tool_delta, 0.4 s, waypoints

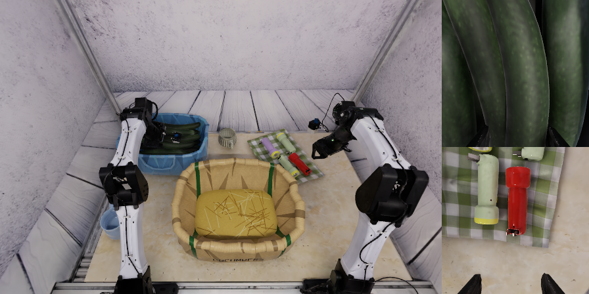R 394 627 517, -12 97 22, 89 1 45, 48. L -269 659 621, 12 91 40, -14 41 -90, 45. Camera 803, 0 75 66, 100 1 0

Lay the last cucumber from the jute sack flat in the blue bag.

R500500500500500500499 L502504483498500500499
